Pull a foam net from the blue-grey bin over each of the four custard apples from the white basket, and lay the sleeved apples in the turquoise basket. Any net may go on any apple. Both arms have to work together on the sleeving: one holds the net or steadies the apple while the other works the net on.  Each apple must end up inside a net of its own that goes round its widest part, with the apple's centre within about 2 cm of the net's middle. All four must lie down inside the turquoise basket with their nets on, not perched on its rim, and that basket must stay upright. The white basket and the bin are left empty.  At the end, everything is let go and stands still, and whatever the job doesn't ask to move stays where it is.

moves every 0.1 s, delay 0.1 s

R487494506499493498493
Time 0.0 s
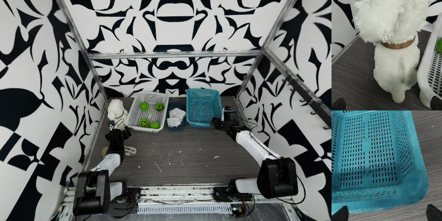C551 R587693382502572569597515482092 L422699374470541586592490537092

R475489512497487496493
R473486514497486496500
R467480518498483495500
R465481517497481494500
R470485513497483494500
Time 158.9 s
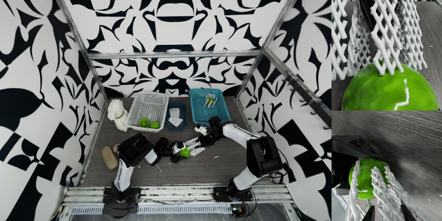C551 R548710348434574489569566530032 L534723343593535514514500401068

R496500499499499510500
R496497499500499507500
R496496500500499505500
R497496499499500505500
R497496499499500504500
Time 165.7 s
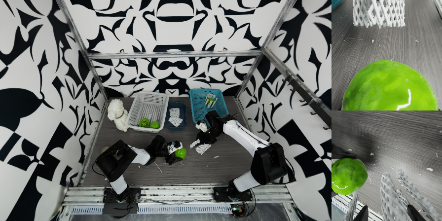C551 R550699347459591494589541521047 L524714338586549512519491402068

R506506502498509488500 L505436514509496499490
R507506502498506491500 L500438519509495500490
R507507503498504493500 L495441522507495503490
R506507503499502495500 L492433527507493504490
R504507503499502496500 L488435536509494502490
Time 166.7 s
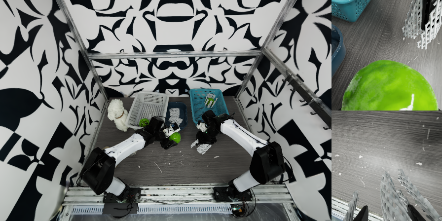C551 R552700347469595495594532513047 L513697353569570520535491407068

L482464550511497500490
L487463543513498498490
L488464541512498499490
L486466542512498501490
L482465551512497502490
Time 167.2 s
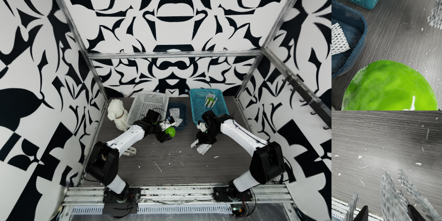C551 R552700347469595495594532513047 L505697365562576521540492409068

L485465545513497500490
L484467543512498501490
L483468544512498502490
L479467552512497503490
L483467545513497501490
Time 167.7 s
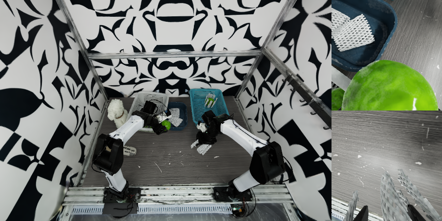C551 R552700347469595495594531513047 L495696380553582523546495412068

L482468543512497502490
L481469544511497503490
L478468552512496504490
L481469545512497502490
L479470543512497503490
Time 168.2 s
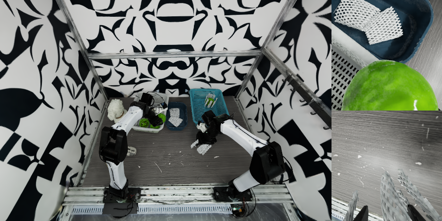C551 R552700347469595495594531513047 L487696391544586524551498414068

L479470545511497504490
L476469552512496505490
L479470544512496503490
L477472541511496504490
L476471543511496504490
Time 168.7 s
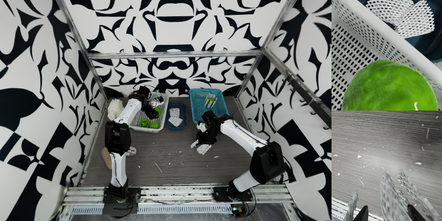C551 R552700347469595495594531513047 L480696402536590525555501416068

L474470552512496505490
L478472542512496504490
L477483537511495506490
L478492534509494508490
L478496542510493509490
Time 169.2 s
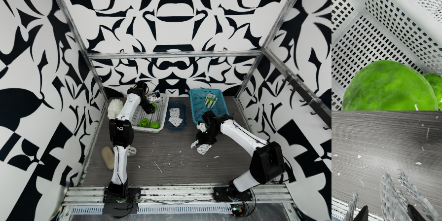C551 R552700347469595495594531513047 L472699415524593527559507420068

L481506538510493509490
L484513527509493509490
L488515521509493508490
L494501524512494505490
L497494530515494503490
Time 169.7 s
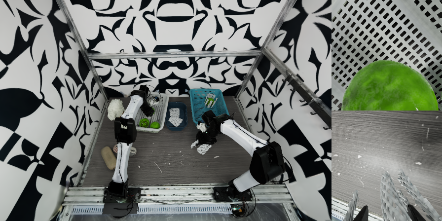C551 R552700347469595495594531513047 L466714416510597520562510422068

L501493532515495501490
L504498529513496501490
L505500526512497500490
L505494524512497499490
L504490525513498498490
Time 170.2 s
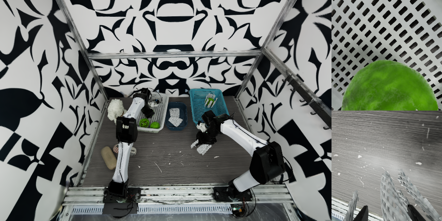C551 R552700347469595495594532513047 L465720418505598521564514424068

L504488526513498498490
L504491525512498498490
L504494523511499498490
L504497523510499498490
L504500522509499498490
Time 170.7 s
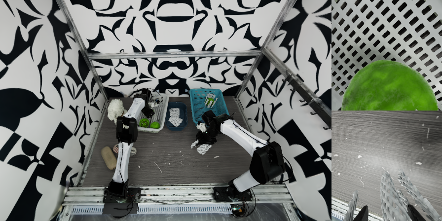C551 R552700347469595495594532513047 L465720420504597525564516425068

L504502521509499498490
L504501520509499498490
L504501520508499498490
L504502518507499498490
L503501517507499498490
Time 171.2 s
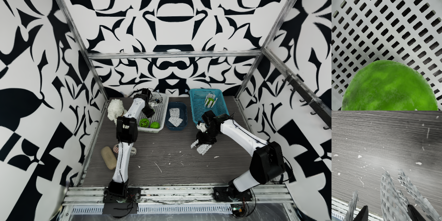C551 R552700347469595495594532513047 L465721421505596526565517426068

L503501517507499498490
L503501517507499498490
L503501515506499498490
L503501513505499498490
L503501512505499499490
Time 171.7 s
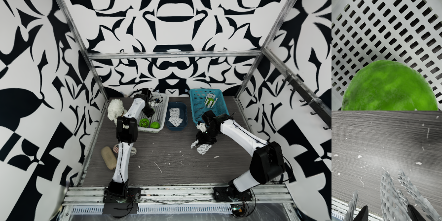C551 R552700347469595495594532513047 L465721422505596528565519426068

L503501511504499499490
L502501509504500499490
L502501507
L502501505
L501501503
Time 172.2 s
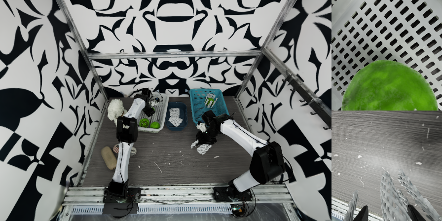C551 R552700347469595495594532513047 L466721425506595532565521427068

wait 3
L500501498
L500501498
L500501498
L500501498
L500501498
L500501498
L500501498
L500501498499500500520
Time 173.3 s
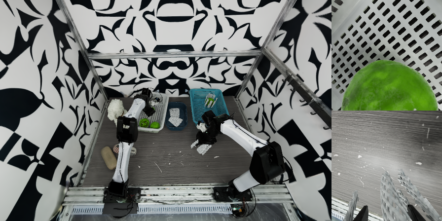C551 R552700347469595495594532513047 L466721426506594533565521427068

L500501498499500500520
L500499499499500500514
L501487503
L501488502
L501488503
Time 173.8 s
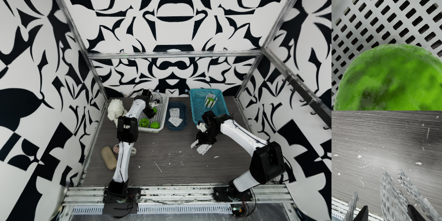C551 R552700347469595495594532513047 L466724424505595529565519427087

L501488504
L501488504503500499500
L500475500504500499500
L499463494503500499500
L499463494503500499500
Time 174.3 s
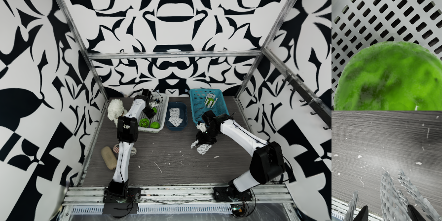C551 R552700347469595495594532513047 L466724423505596528565518426087

L502450489505501497500
L505440486507502494500
L507442485507503493500
L512444481507505490500
L516450477506507488500
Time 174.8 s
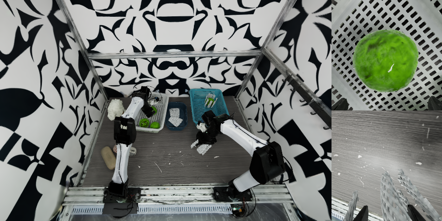C551 R552700347469595495594532513047 L467708417510595530565517426087

L519454473506508486500
L522451474508509485500
L524448476509510483500
L526447477510511483500
L521457484509509486500
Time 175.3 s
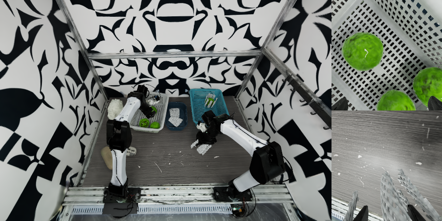C551 R552700347469595495594532513047 L473695406527591531561509421087

R497505500 L522464479509509486500
R494511500 L525468474509510485500
R491516499 L527467467509511483500
R492513500 L523467479510509485500
R492514502 L524469479511508485500
